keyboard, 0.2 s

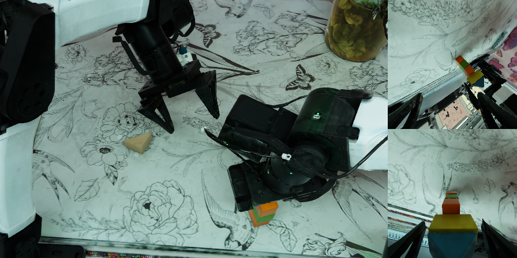R 127 591 272, -4 98 20, 97 -1 24, 92. L 1 570 397, 46 75 -49, 85 -53 -1, 93. Camera 701, 1 83 55, 100 -1 0

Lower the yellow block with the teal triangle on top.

R> x29
